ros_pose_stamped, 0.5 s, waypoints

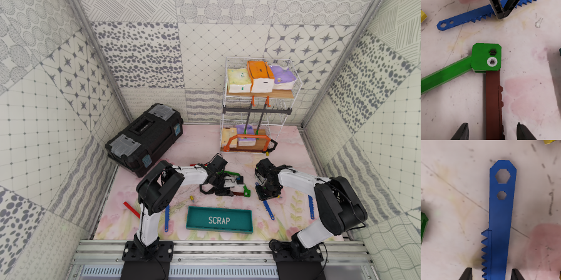R 230 -212 20, 2 1 -100, 25 -97 -1, 35. L 256 -54 36, -6 -66 -75, -99 12 -2, 44. Camera -119 62 894, 63 -1 -78, 0 -100 1
right_pose: {position: {x: 0.2304, y: -0.2118, z: 0.0205}, orientation: {x: -0.992, y: -0.127, z: -0.010, w: 0.004}}
right_gripper: {position: 0.0351}
left_pose: {position: {x: 0.2563, y: -0.0540, z: 0.0363}, orientation: {x: 0.620, y: -0.701, z: 0.239, w: 0.257}}
left_gripper: {position: 0.0441}

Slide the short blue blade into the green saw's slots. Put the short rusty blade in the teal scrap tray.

right_pose: {position: {x: 0.2276, y: -0.2145, z: 0.0122}, orientation: {x: -0.992, y: -0.126, z: -0.001, w: 0.002}}
right_gripper: {position: 0.0358}
left_pose: {position: {x: 0.2538, y: -0.0498, z: 0.0169}, orientation: {x: 0.630, y: -0.699, z: 0.223, w: 0.256}}
left_gripper: {position: 0.0444}
